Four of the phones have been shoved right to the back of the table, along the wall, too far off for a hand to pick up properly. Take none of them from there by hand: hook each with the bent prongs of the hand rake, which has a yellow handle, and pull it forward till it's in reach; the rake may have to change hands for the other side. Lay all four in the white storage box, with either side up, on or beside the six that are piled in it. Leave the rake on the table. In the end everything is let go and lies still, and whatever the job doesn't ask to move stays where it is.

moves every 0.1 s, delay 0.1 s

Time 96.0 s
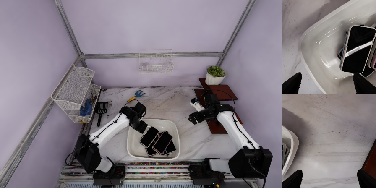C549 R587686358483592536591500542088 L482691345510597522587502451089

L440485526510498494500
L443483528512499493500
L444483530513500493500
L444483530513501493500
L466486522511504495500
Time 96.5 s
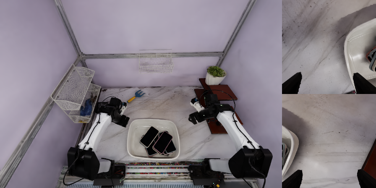C549 R587686358483592536591500542088 L453688355511595531593501464089

L488487515509507496500
L507489510508509497500
L508489509507507497500
L506489509507504498500
L505490508506503498500
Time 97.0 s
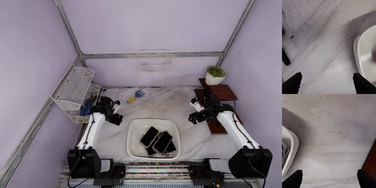C549 R587686358483592536591500542088 L449687357514593533592500461089

L504491507505502499500
L503492505504502499500
L502492504504501499500
L501494503
L500496501
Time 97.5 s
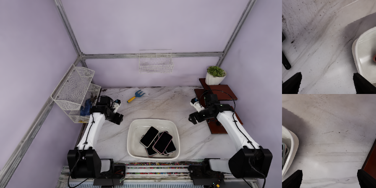C549 R587686358483592536591500542088 L450685358517591537591500459089

L499498500
hold
hold
hold
hold
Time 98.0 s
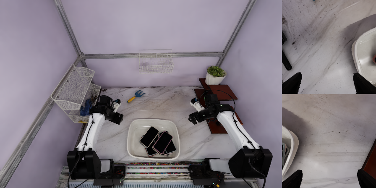C549 R587686358483592536591500542088 L450685359517591538591500459089

hold
hold
hold
hold
hold
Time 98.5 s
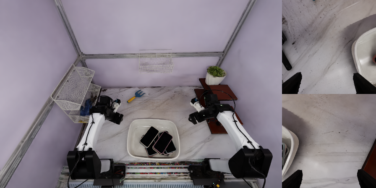C549 R587686358483592536591500542088 L450685359517591538591500459089

hold
hold
hold
hold
hold
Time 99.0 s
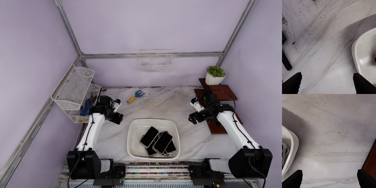C549 R587686358483592536591500542088 L450685359517591538591500459089

done
